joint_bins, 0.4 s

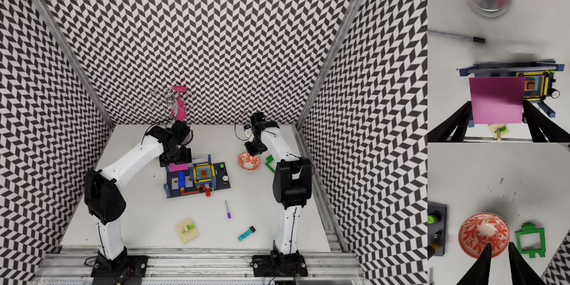R joints 7 118 104 -60 3 -15, 462 -255 109, 27 -2 -96, 36 -93 12, 29. L joints -31 112 106 -71 -8 -39, 375 102 154, 25 -1 -97, 14 -99 4, 82. Camera -107 -60 880, 63 0 -77, 0 -100 -1

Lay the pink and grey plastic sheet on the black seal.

106 123 119 135 123 96 82 111 153 159 121 124 111 211
